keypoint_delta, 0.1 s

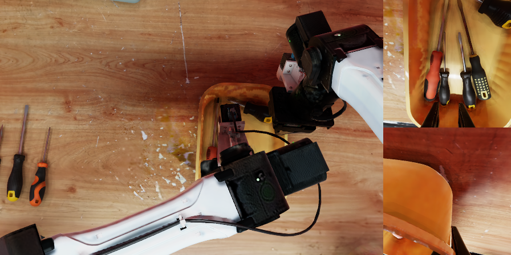R 175 715 128, -20 94 -27, 98 19 -5, 4. L 73 669 39, 0 99 16, 100 -1 8, 23. Camera 763, 1 98 18, 100 -1 0

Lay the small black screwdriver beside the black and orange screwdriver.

R500500500504501500495499501 L502503500489501504498499504
